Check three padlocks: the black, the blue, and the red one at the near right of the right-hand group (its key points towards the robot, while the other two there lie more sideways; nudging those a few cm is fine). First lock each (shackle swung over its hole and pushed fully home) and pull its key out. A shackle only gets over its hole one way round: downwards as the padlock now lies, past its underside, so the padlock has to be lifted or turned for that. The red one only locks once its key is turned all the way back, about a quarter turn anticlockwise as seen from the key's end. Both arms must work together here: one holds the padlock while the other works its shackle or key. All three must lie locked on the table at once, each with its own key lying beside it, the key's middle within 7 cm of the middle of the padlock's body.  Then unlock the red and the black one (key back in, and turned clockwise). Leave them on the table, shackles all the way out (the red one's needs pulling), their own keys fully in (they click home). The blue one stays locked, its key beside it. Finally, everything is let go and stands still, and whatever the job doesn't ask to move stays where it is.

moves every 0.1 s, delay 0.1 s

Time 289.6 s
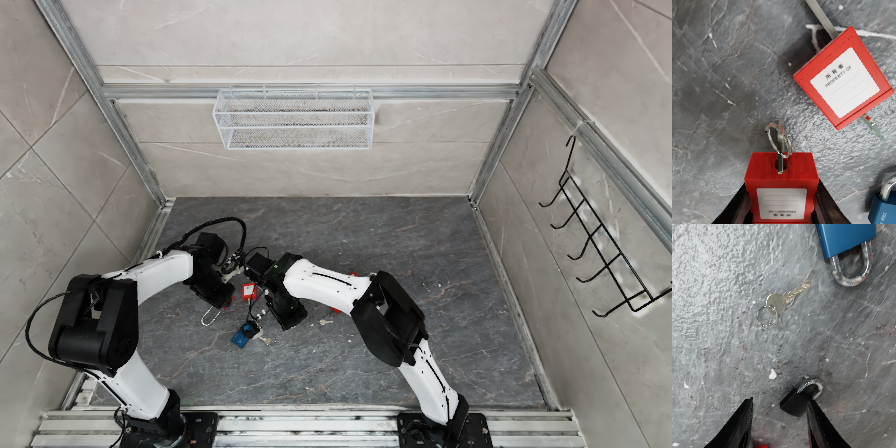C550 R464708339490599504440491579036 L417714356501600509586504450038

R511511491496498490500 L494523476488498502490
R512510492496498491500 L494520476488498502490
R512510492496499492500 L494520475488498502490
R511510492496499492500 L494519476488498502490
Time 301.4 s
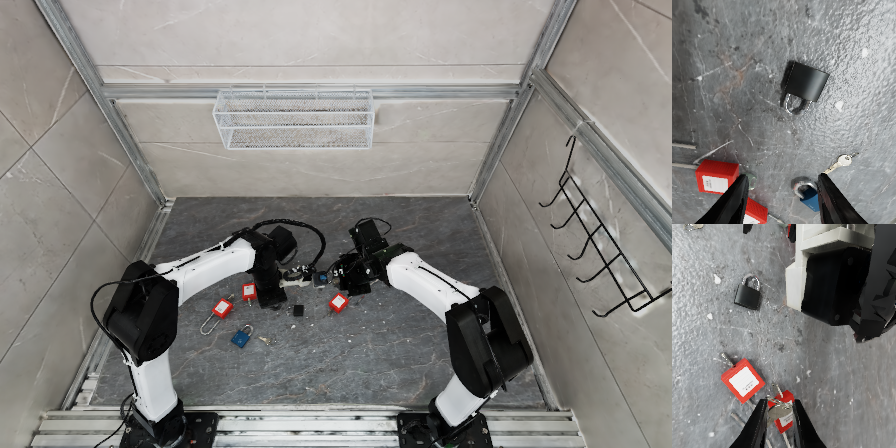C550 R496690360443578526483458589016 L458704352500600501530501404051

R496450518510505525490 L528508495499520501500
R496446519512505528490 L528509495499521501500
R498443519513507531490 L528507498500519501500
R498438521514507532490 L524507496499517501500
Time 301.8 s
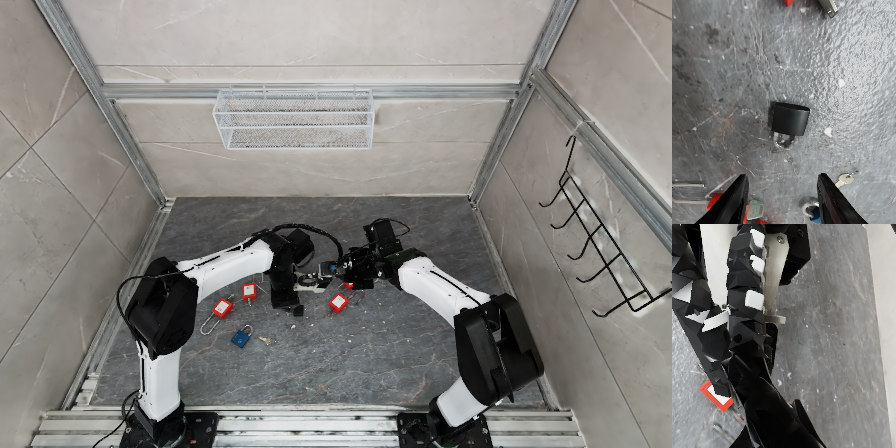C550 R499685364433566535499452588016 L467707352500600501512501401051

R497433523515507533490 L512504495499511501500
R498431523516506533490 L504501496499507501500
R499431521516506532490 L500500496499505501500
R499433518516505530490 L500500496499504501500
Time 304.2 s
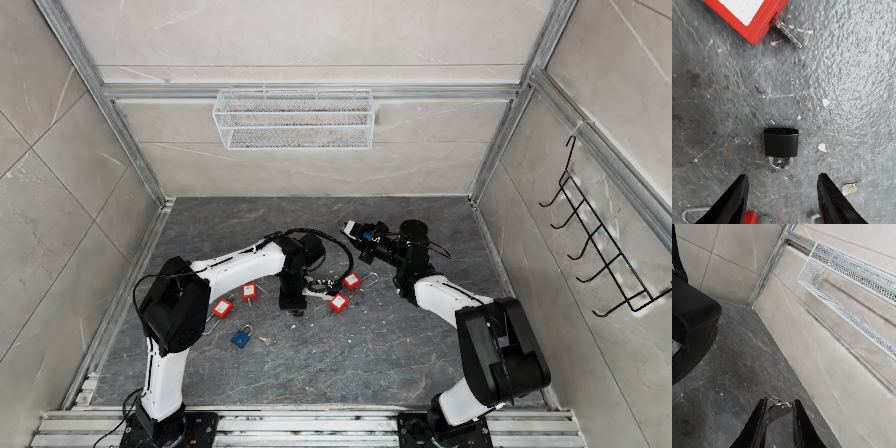C550 R502658379420507559548449571016 L470708351499600500502500400051

R500493500
R500497500
hold
R500503500
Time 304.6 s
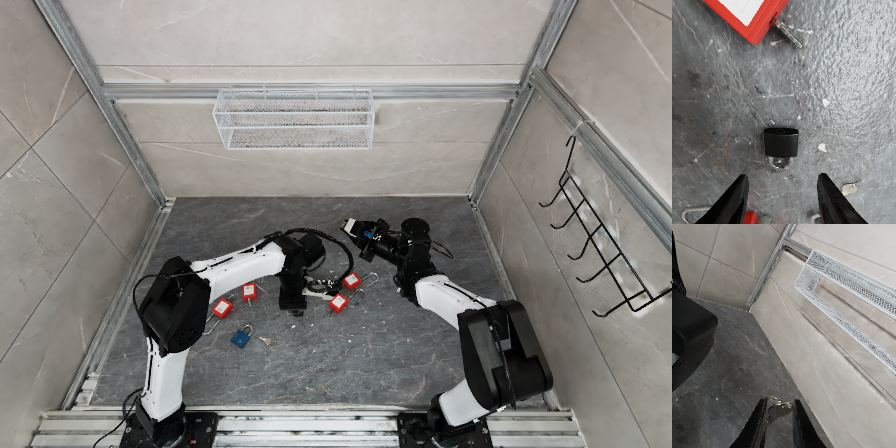C550 R502656379420505559548448570016 L470708351499600500502500400051

R500504500
R500503500
hold
hold
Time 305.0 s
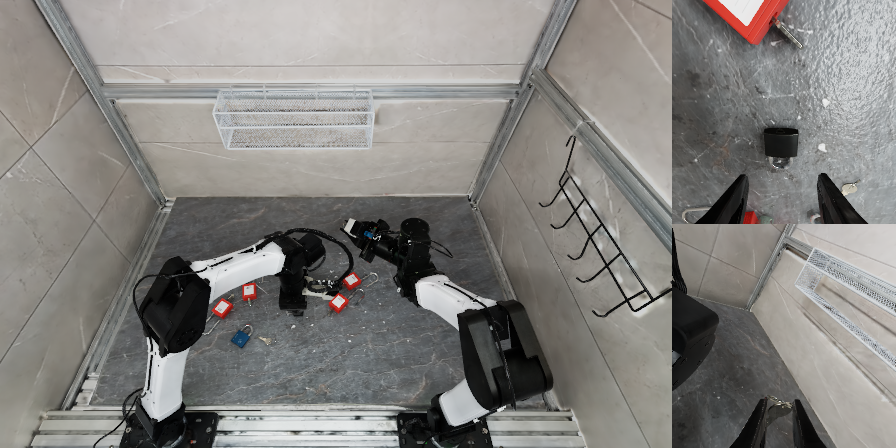C550 R502657379420506559548448571016 L470708351499600500502500400051

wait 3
L498507501
L496515503
L496521503
L496523503
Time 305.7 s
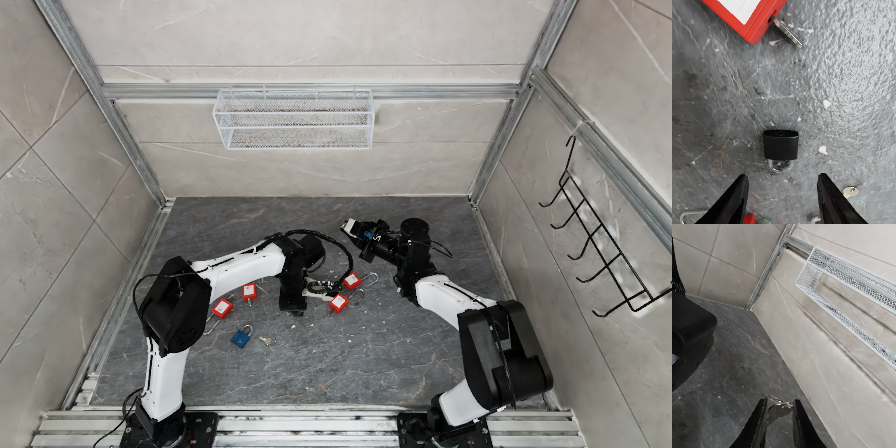C550 R502657379420506559548448571016 L470710351499600500502500400051

L498522504
L499520504
L499518504
L498514503
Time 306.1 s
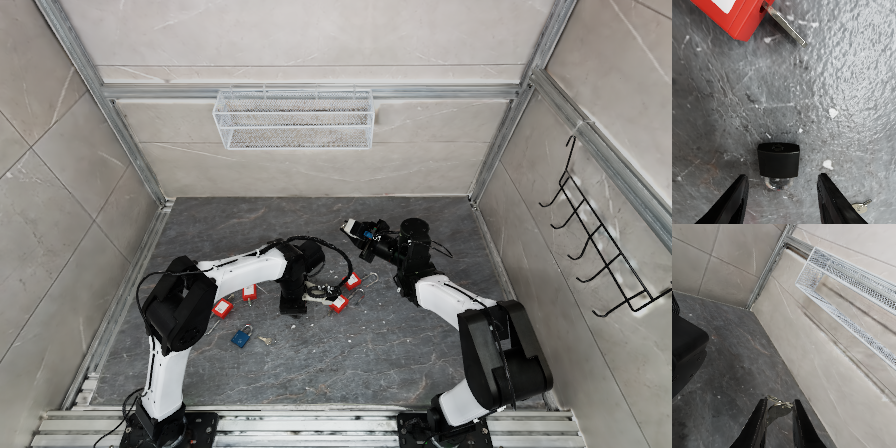C550 R502657379420506559548448571016 L470715351500600500501500400051

L497513502
L497514502
L497516502
L497516502
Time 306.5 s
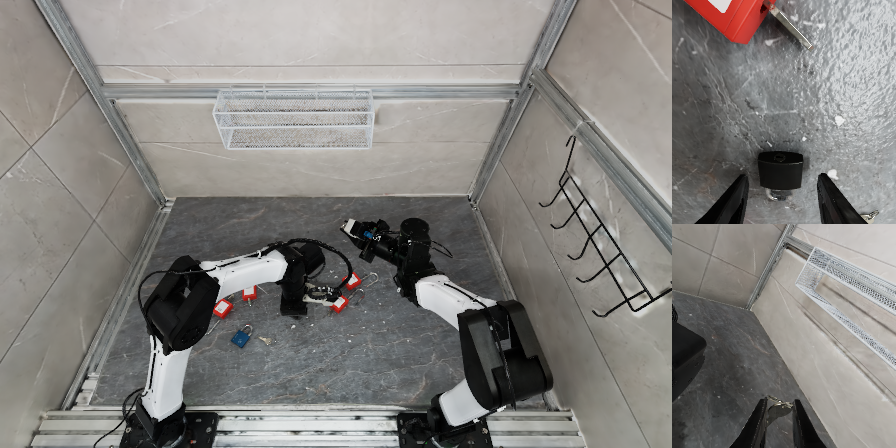C550 R502657379420506559548448571016 L470717351500600501501501400051

L497513501
L497509502
L496507501
L496507501
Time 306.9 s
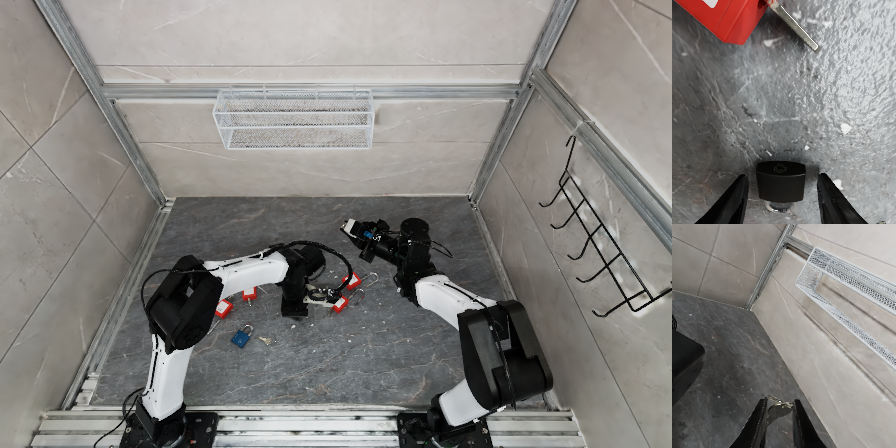C550 R502657379420506559548448571016 L470719351500600501501501400051

L496507501
L496506501
L497504501
L498502501
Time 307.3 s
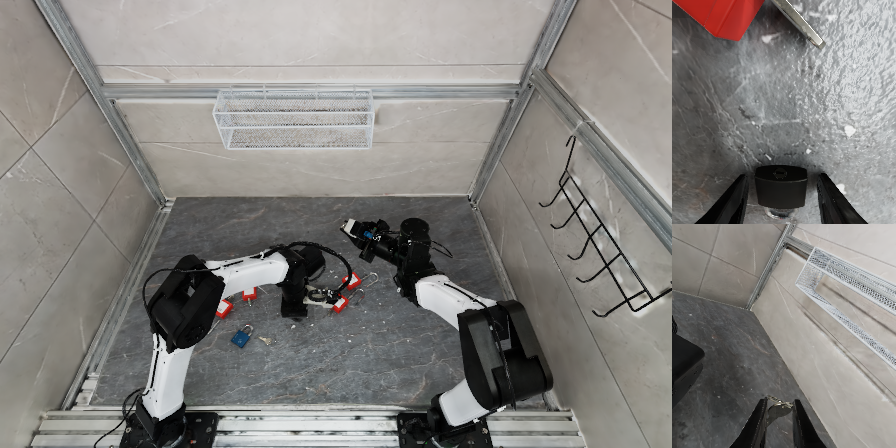C550 R502657379420506559548448571016 L470720352499600500501500400051

hold
hold
L499500500500501500460
L499500500500501500460
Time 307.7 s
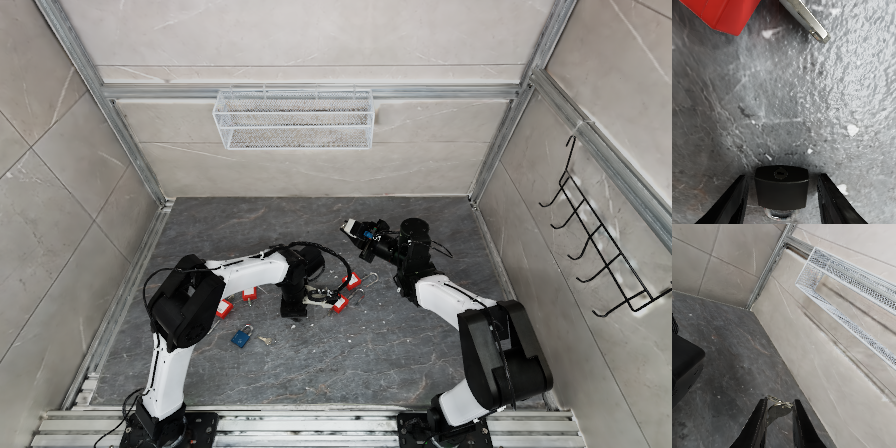C550 R502657379420506559548448571016 L470720352499600500501500400033

L499500500500500500467
L499500500500500500469
L499500500500500500469
L499500500500500500469
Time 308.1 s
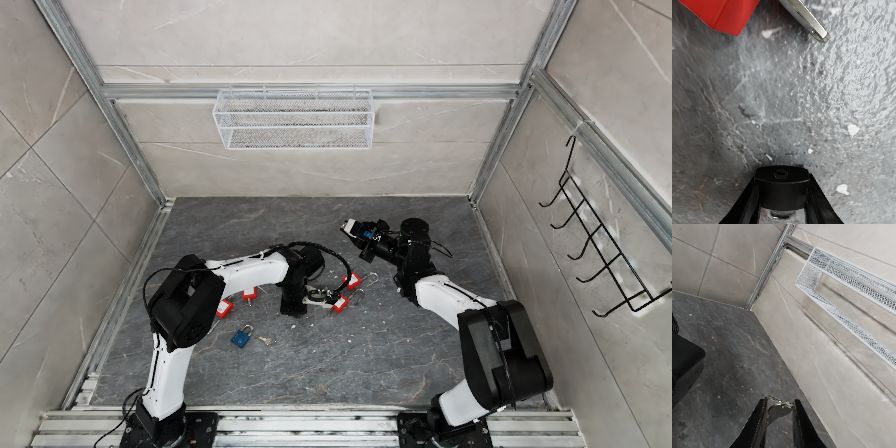C550 R502657379420506559548448571016 L470720352500600500500500400032

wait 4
L500497500500499498490
L501495501500499495490
L503489502501499489490
L505482503502499483490
R500493500 L507475505503499478490
R500486500 L511467507503499474490
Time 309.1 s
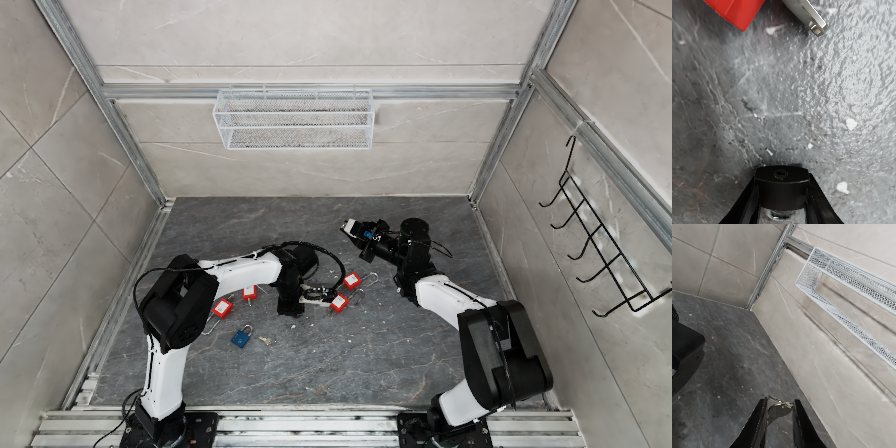C550 R502657379420507559548448571016 L468720351510600499503498400032

R498472496500497500490 L518459510505500470490
R496459492501495500490 L524454512507500467490
R489470481501487501490 L525452511507501466490
R483492471500481500490 L525452510507501466490
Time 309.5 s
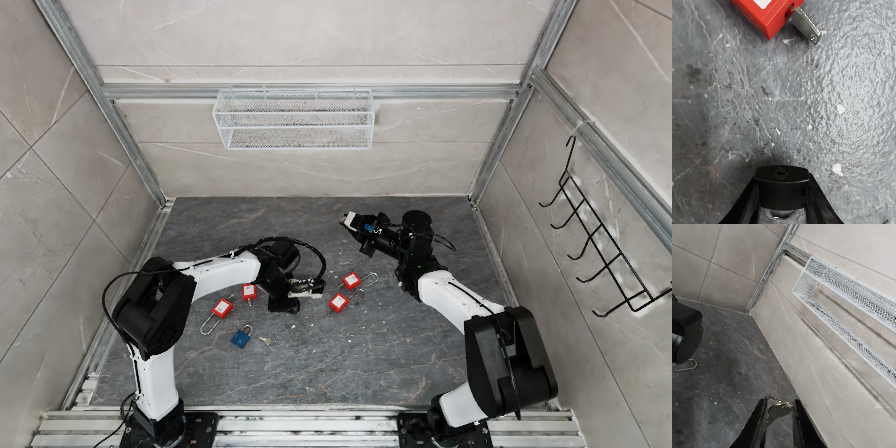C550 R501646377418503557546446570016 L468714353533595501507498400032

R479517465497476499490 L525452511507501465490
R478528462496474499490 L525450511508501465490
R475533460496472499490 L525448511508501465490
R471534460497471499490 L525445511509501464490
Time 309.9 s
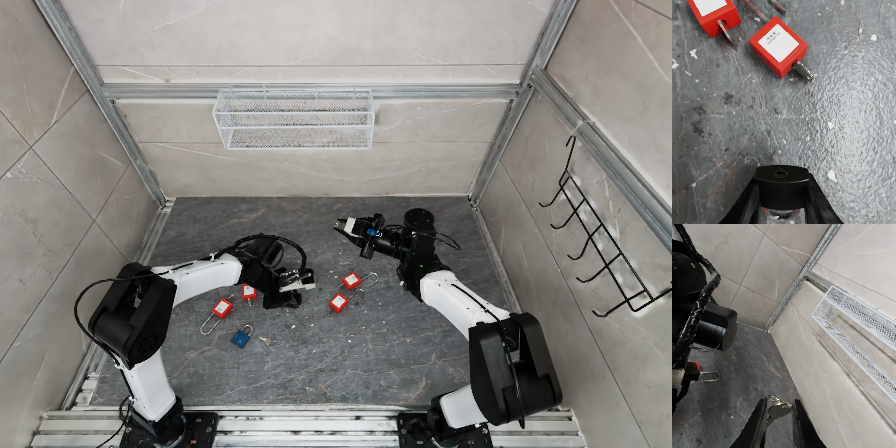C550 R496648368407503537530447579016 L470707354556583503509498400032

R478526471498478499490 L523452510508502471490
R473523480498484499490 L522451510508502472490
R467521488499489500490 L521450510508501471490
R469520492498492500490 L518454508507501475490
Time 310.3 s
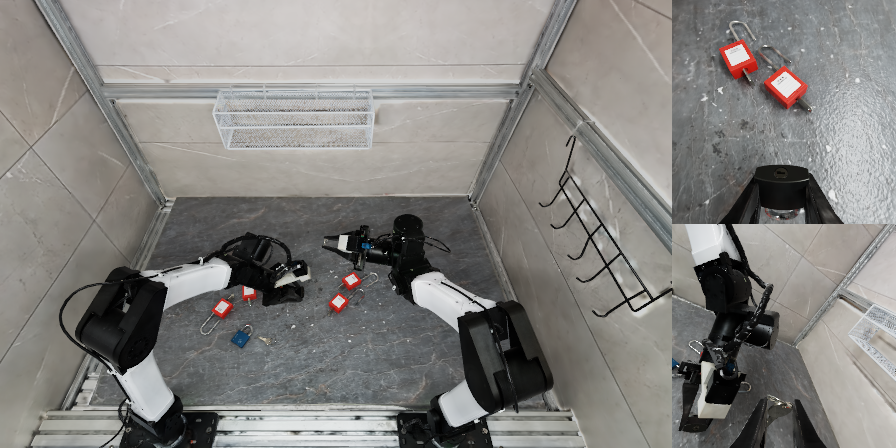C550 R487654361402503519514447583016 L473702356572569506511498401032

R475516498498496500490 L517449508508501472490
R481509504 L518444510509501469490
R487504506 L517441509510501466490
R492504507 L517437509510501465490
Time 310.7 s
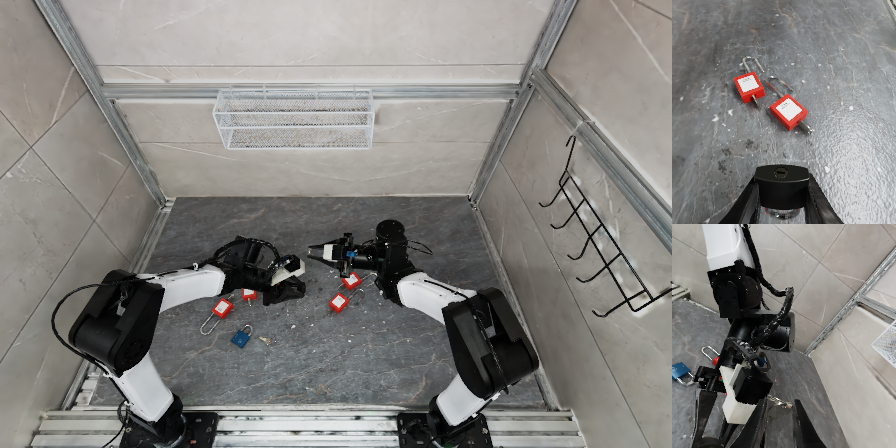C550 R480657359401503514510446584016 L474698357584553510514495401032

R496505506 L518435509512502465490
R497505506497501499490 L517435509512503467490
R497505506497501499490 L514439508512503471490
R498506506497501499490 L511447506511503476490
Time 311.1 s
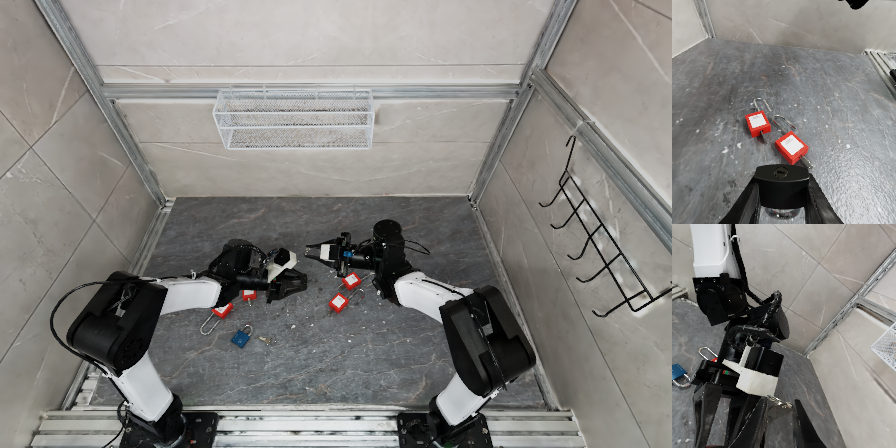C550 R480656359401503514510445583016 L477688359595529514517495402032

R498507504496501499490 L509457504509503480490
R499507502496501499490 L508461502509503482490
R499504501 L507463502509503483490
R499502500 L505467500508503487490
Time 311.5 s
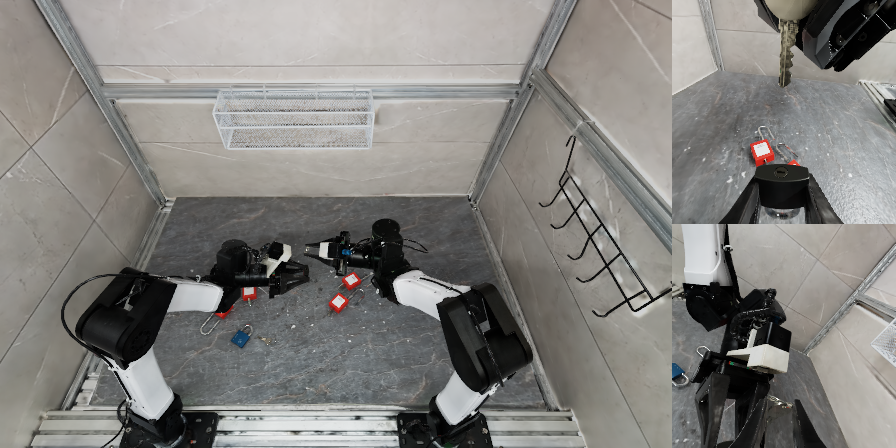C550 R479658361401504515511447584016 L479683361598515516517494402032

L505468500508502487490
L504469500508502488490
L504474500508502490490
L503477499507502492490
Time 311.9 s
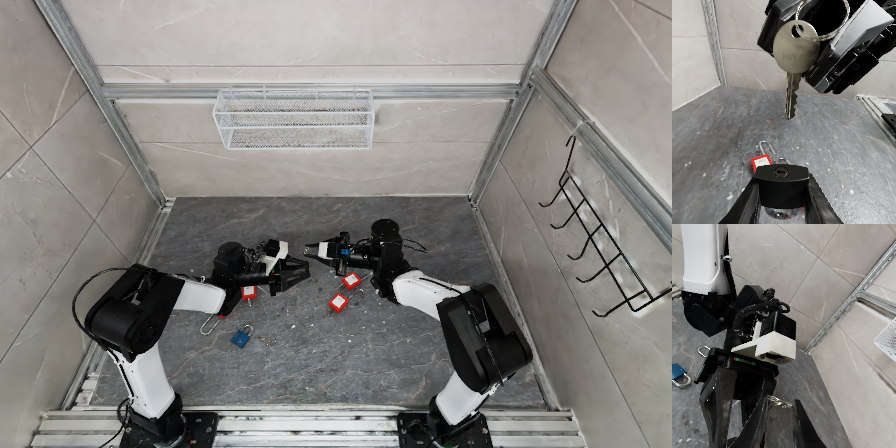C550 R479658360401504515511449585016 L479680362598507516517493402032

L503478498508502494490
L503480497507502495490
L503482498507502496490
L503484498506502496490
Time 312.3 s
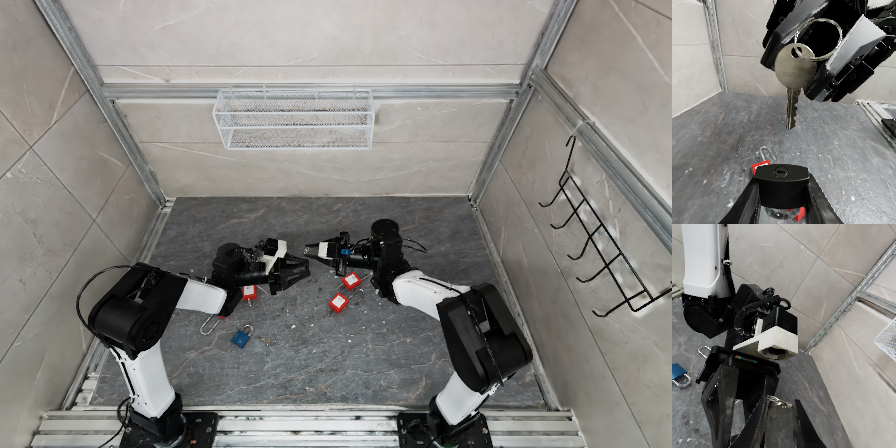C550 R479658360401504515511449585016 L480678362599504516516494401032

L503485498506502497490
L502488499505501498490
L502491500504500498490
L501493501
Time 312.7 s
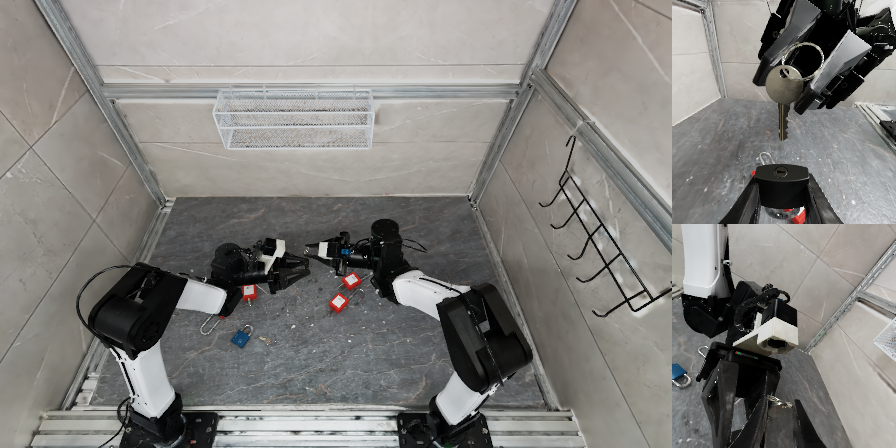C550 R479658360401504515511449585016 L480676361599502515515498401032

L501494501
L501496502
L500498502
L500498502
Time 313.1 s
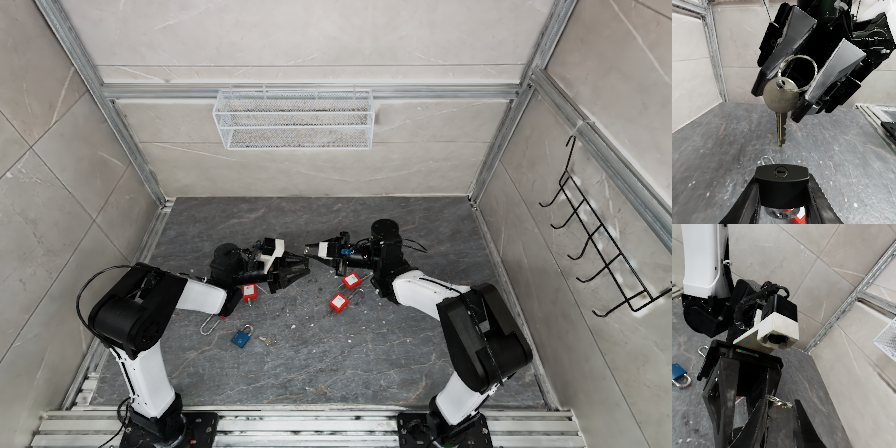C550 R479658360401504515511449585016 L480674361599500515515499401032

L500498501
hold
R500503500
R499506500501500500490
R499509500
R500509500
R501508499
R502507499
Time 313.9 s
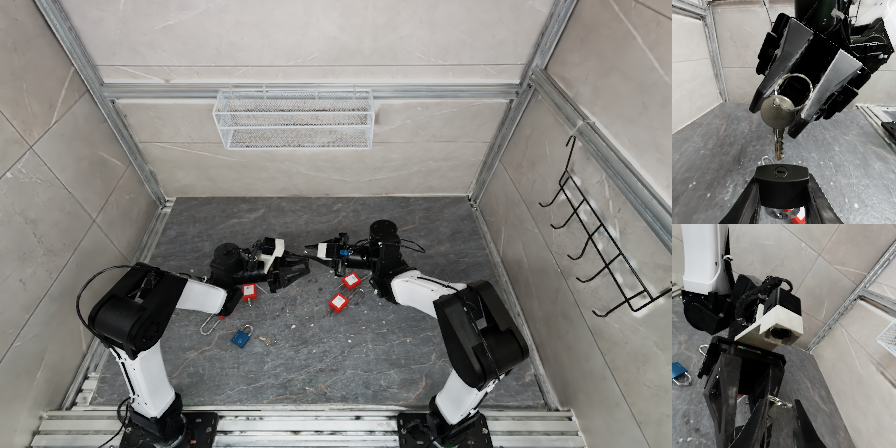C550 R479660361401505515511449585016 L480674361599500515515499401032

R502508498
R502510498
R502511497
R502512497
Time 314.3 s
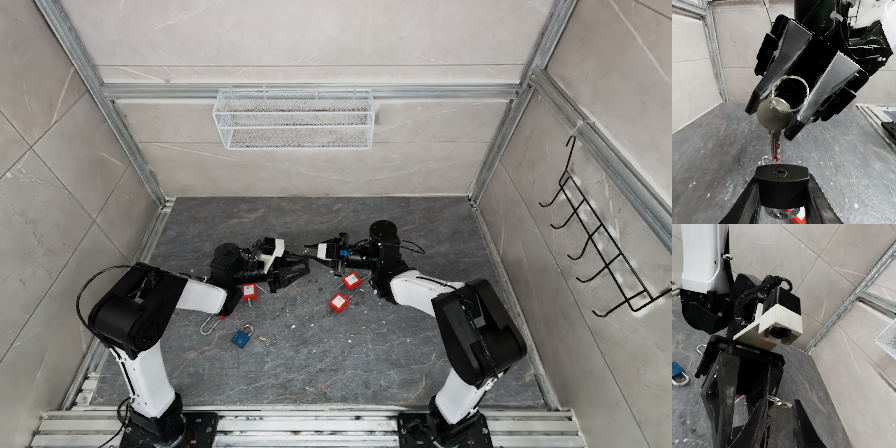C550 R478660361401504515511448585016 L480674361599500515515499401032

R502512497
R502512497
R502510497
R502509497
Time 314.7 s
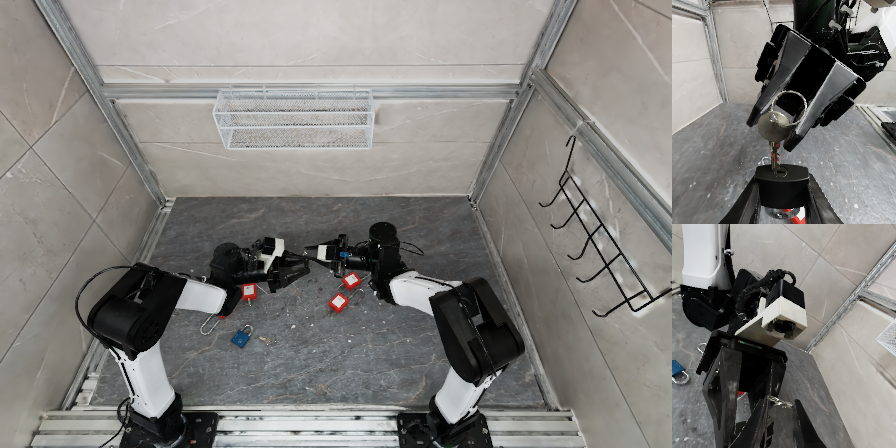C550 R478662361401504515511448585016 L480674361599500515515499401032

R503508497
R503508497
R503508497
R502508498
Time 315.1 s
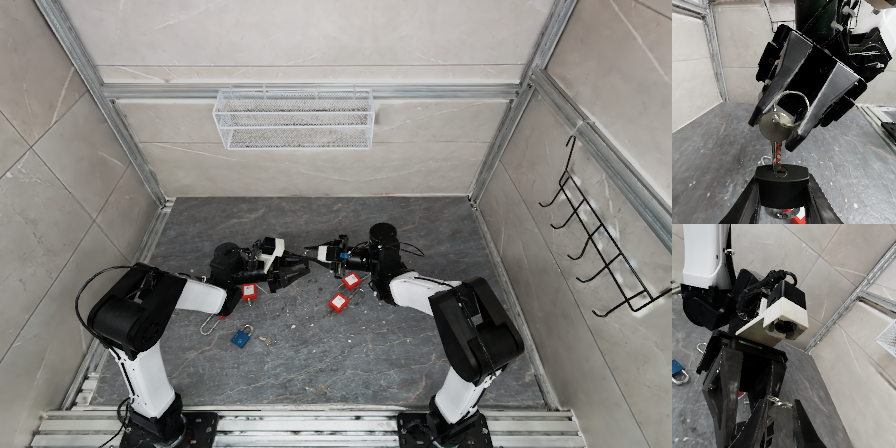C550 R479662361401503515511447584016 L480674361599501515515498401032

R502506499
R501505499
R501504500
R500503500
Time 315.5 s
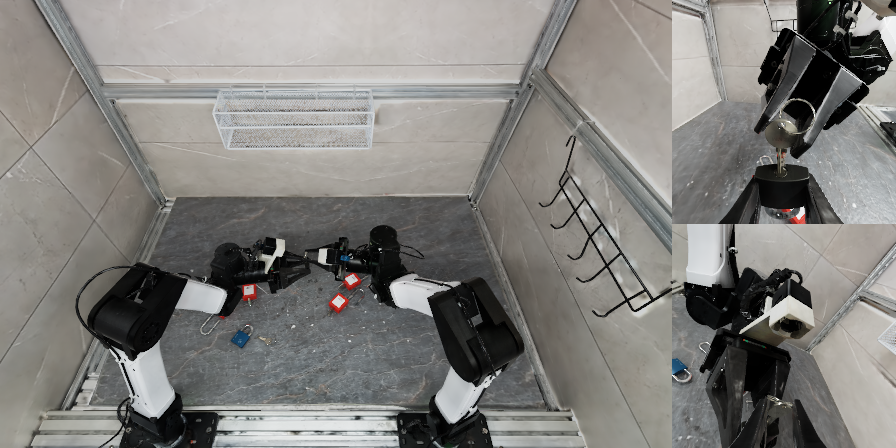C550 R479663360401504515511447584016 L480675361599501515515498401032

hold
hold
hold
hold
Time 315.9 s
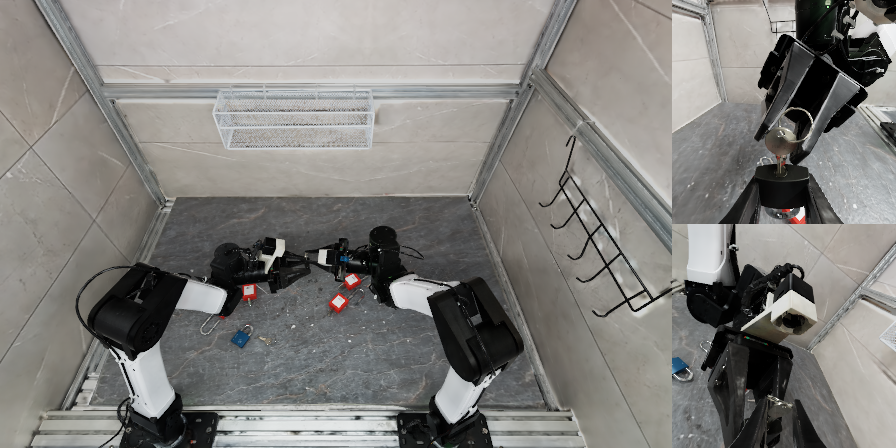C550 R479664360401504515511448585016 L480674361599500515515499401032

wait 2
R500504500498500499490
R501509499496500498490
R501512499495500497490
R501513498494500497490
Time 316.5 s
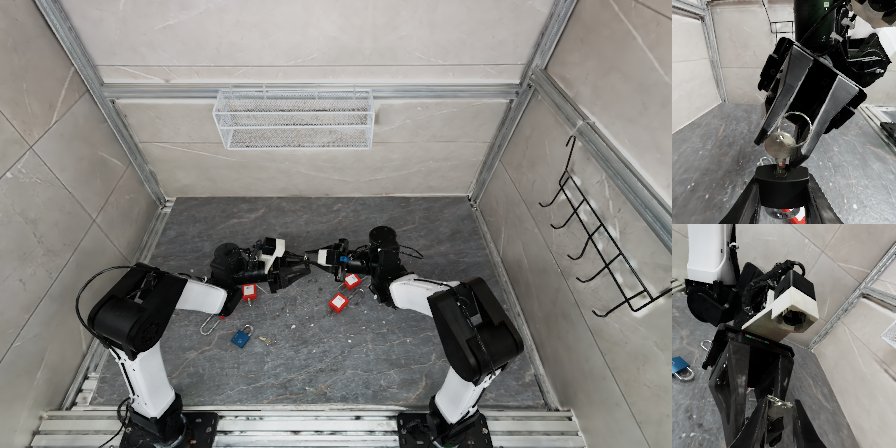C550 R479665360401505515510449585016 L480674361599500515515499401032

R500514497493500495490
R500516497493500494490
R501517496492500495490
R503518497491500497490
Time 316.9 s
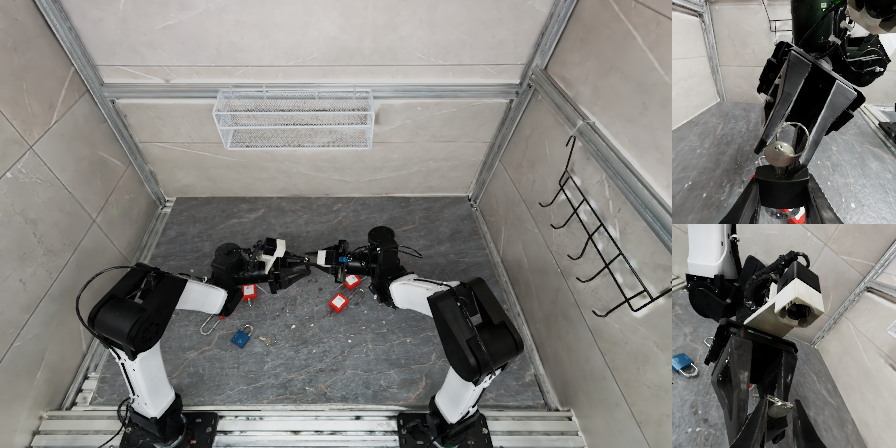C550 R479667360401508515509450586016 L480675361599501514514497401032

R503519496490500498490 L500498501
R503522496489500500490 L500497501
R502525495489500498490 L500497501
R501528495490500496490 L499497501
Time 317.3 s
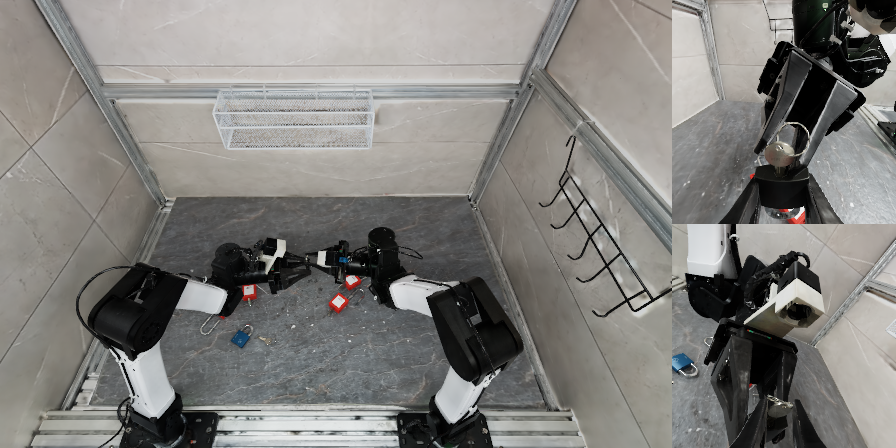C550 R479667360401506516511450586016 L480675361599501514514497401032

R501528495489500493490 L499498501
R501528495489500491490 L500498501
R501521497493499495490 L500498501
R501512499496499499490 L499498501
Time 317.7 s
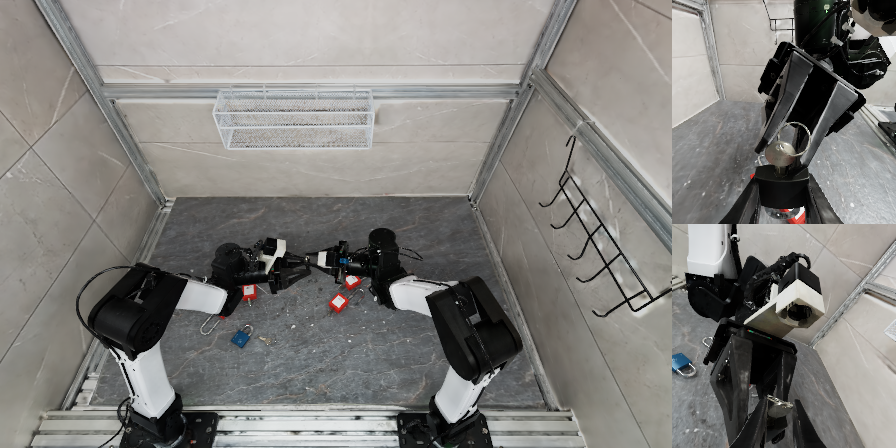C550 R479667360401506516510449585016 L480675361599501514514497401032

R500505500498499501490 L500498501
R499498500500499501490
hold
R500503499497499500490 L500503499
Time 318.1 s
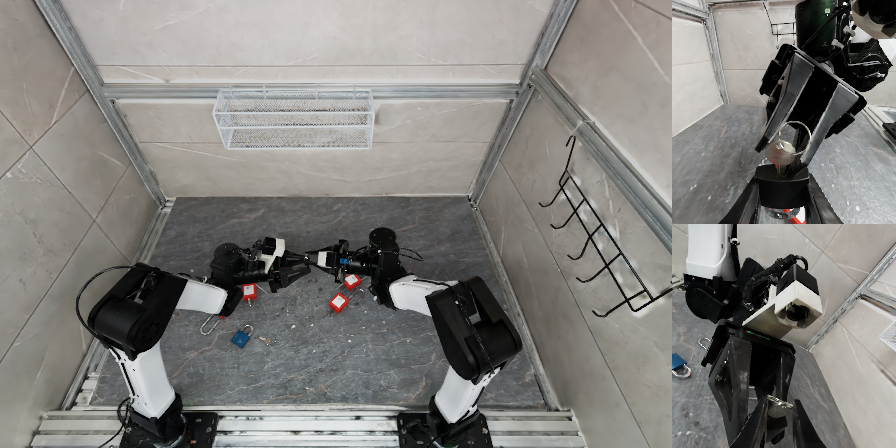C550 R479665360401504516511446583016 L480673361599500516516501401032

R500504499497499500490 L500504499498502501490
R499504499496499499490 L501504499497502501490
R499504499496499499490 L500504499497501501490
R499504499496499499490 L501504500497501501490
R500504500496500499490 L501504500497501501490
R500504500497500499490 L500504500
